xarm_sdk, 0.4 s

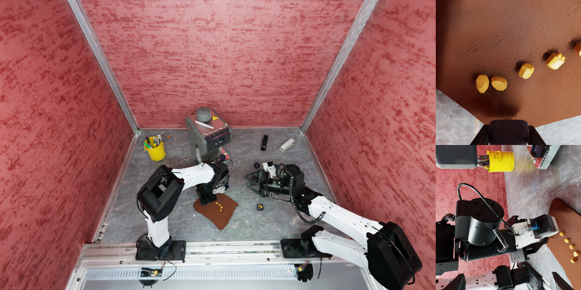R 227 -66 188, 35 89 -30, -7 -30 -95, 65. L 205 135 40, -9 20 -98, -91 -42 0, 30. Camera -139 79 870, 64 -2 -77, -2 -100 1
right.set_servo_cartesian([227.5, -65.8, 188.2, -107.7, -2.3, -20.6])
right.set_gripper_position(582)
left.set_servo_cartesian([204.6, 135.4, 40.2, -179.7, 12.4, -65.1])
left.set_gripper_position(268)

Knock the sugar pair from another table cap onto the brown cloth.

right.set_servo_cartesian([227.5, -65.8, 188.3, -107.6, -2.4, -20.6])
right.set_gripper_position(589)
left.set_servo_cartesian([198.9, 141.3, 42.6, -180.0, 15.4, -65.2])
left.set_gripper_position(172)
